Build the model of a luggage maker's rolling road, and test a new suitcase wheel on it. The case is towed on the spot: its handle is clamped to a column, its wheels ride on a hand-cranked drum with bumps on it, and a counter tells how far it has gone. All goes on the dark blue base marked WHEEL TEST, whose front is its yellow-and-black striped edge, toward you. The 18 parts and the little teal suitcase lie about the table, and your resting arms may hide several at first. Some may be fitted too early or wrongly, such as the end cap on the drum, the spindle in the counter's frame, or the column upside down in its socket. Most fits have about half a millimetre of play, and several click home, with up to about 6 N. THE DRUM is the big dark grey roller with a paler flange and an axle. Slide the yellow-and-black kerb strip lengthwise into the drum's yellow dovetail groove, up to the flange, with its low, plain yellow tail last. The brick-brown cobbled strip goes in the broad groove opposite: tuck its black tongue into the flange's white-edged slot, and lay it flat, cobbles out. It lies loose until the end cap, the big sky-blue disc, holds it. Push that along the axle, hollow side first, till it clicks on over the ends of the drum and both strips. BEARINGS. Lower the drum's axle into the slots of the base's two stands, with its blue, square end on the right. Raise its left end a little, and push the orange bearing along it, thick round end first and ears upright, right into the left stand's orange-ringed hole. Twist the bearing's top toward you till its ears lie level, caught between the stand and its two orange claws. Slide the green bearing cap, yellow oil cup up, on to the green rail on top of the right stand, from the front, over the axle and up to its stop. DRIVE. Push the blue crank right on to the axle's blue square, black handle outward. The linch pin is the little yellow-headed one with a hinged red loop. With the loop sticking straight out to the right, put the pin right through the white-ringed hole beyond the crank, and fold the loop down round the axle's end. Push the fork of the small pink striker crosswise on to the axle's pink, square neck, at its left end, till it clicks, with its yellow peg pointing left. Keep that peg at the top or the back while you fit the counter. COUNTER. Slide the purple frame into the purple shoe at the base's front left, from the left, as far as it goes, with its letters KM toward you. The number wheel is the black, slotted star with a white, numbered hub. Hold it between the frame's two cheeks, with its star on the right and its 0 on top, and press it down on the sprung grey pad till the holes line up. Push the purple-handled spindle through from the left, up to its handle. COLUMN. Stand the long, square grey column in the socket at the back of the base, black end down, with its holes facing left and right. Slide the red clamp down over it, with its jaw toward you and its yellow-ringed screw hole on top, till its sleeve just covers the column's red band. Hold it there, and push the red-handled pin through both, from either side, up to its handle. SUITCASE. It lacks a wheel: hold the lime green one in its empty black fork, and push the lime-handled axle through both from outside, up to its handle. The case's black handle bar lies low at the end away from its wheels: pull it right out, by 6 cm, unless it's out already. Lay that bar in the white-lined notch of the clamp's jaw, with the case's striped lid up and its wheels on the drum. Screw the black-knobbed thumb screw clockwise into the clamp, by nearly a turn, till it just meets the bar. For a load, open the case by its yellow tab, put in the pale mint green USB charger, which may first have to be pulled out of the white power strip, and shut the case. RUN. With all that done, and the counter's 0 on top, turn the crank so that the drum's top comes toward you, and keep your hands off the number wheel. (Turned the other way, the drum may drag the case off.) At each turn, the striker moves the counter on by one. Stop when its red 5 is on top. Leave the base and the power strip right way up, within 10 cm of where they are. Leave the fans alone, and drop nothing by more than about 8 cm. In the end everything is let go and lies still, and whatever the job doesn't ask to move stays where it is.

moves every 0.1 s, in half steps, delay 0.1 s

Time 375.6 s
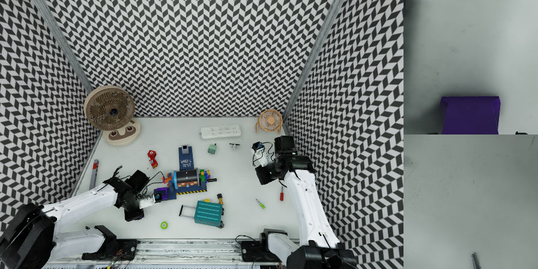C551 R560677338482591537590500543000 L432715309500600500534500406045

L501506504
L501502504
hold
hold
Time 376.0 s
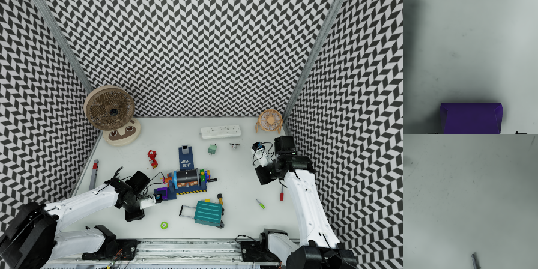C551 R560677338482591537590500543000 L432715310500600501534501406045

hold
L498502500498502500469
L500500500498502500469
L500500500500500500483
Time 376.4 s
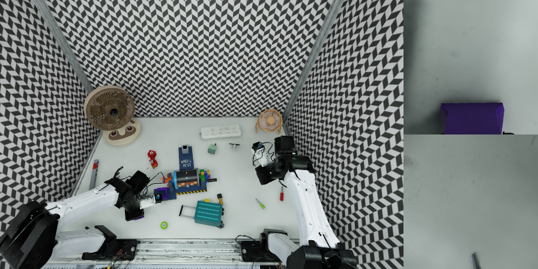C551 R560677338482591537590500543000 L432716310500600500534500406029

L500500500500500500487
L500500500500500500487
L500500500500500500487
L500478502
L500456502
L499444531500496500490
L497440557502494500490
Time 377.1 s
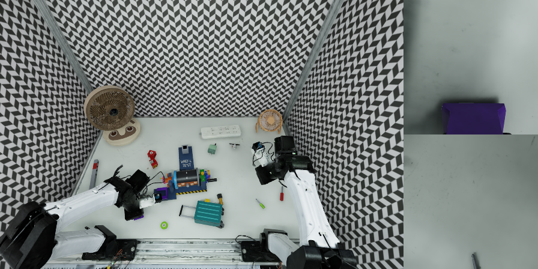C551 R560677338482591537590500543000 L432713310499600500534500406027

L493454560500492500490
L491466560496496503490
L489470562496496503490
L491468570498496502490
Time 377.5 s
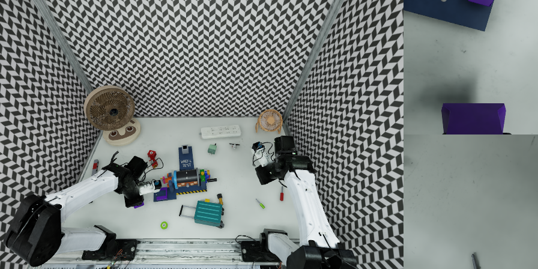C551 R560677338482591537590500543000 L431707321500600501539501408027

L488472577500496500490
L482478578500496500490
L479484574498494500490
L475494573498496500490
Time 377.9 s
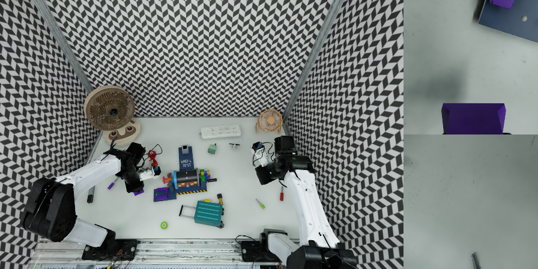C551 R560677338482591537590500543000 L429704335500600501543501410027

L471500573498496500490
L468504570500496500490
L466508570500496500490
L467508572502496500490
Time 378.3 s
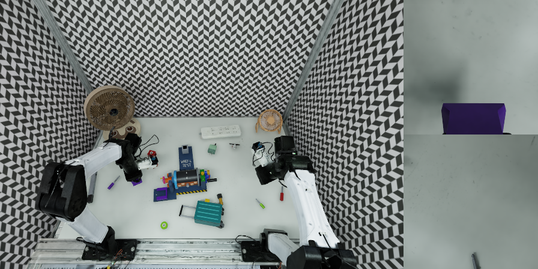C551 R560677338482591537590500543000 L424705346499600499547499412027

L473506563
L477506558504498499490
L479506550
L481504549504498499490
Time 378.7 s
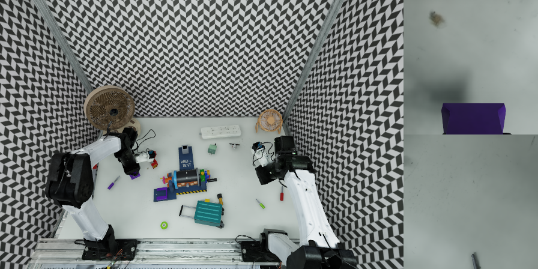C551 R560677338482591537590500543000 L419708356499600499550499413027

L487502534
L492506526
L497510521
L495514523
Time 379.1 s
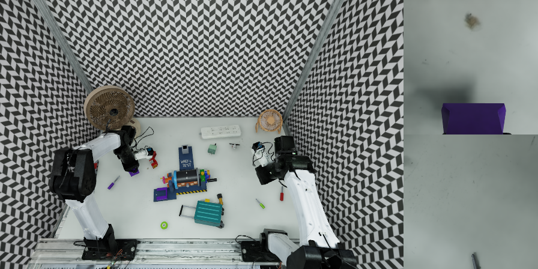C551 R560677338482591537590500543000 L416710360499600499551499414027

L495514523
L497506521
L499504518
L500506516
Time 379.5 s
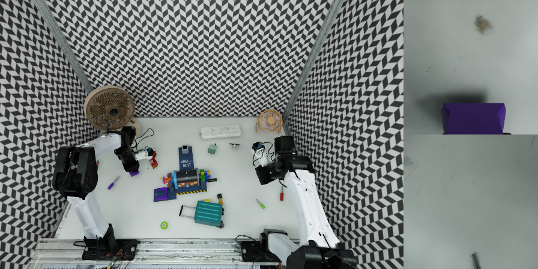C551 R560677338482591537590500543000 L415713361499600498550499414027

L502510514
L502512510
L501508506
L501506504
